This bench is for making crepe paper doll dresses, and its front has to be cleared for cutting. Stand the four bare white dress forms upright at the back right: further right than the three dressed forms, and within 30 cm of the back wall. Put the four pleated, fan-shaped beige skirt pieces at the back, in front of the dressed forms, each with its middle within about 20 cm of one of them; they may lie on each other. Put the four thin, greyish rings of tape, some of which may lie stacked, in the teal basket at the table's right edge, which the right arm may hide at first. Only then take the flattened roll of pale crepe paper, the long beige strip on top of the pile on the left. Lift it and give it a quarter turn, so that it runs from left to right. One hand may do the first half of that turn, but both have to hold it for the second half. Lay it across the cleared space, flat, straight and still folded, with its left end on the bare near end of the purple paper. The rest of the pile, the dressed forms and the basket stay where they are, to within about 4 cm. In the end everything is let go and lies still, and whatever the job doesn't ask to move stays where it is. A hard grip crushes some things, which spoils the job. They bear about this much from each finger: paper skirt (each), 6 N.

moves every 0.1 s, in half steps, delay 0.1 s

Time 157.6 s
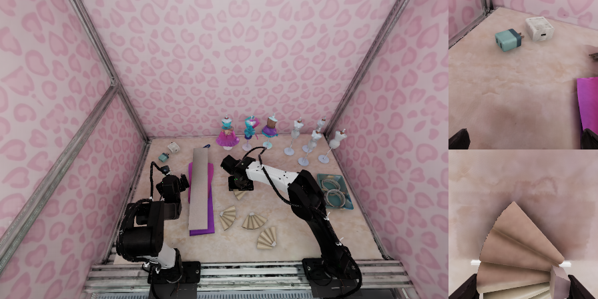C550 R515711364499597523600501503070 L430703372473547584593492535094

R509444491
R509458491
R505464496
R501464498
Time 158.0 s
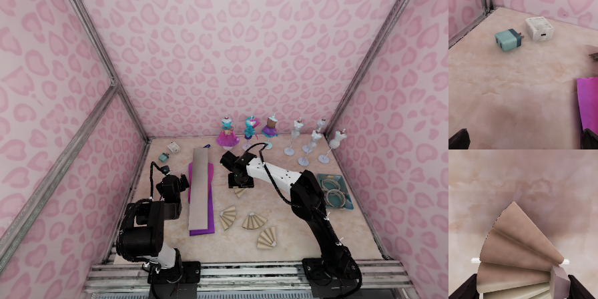C550 R516709363501598521600498503070 L430703372473547584593492535094

R497464501505500503500
R496466503505500503500
R496468503506500506500
R500476504505500503500
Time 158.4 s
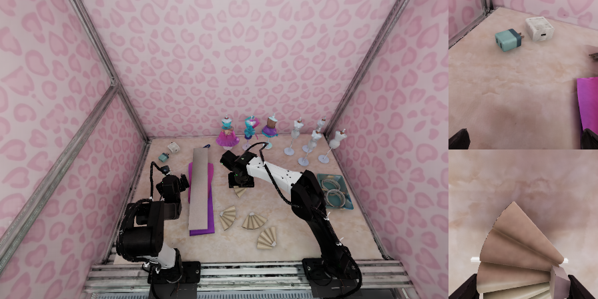C550 R516706363501598521600499503070 L430703372473547584593492535094

R501484503
hold
R502508501
R502508501
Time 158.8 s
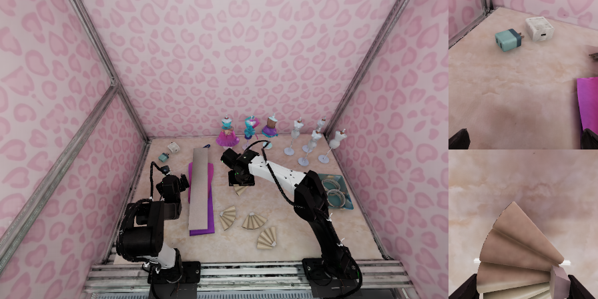C550 R516704363499597523600500502070 L430703372473547584593492535094

R502508501
R501508503
R502508501
R500508500
R500506500
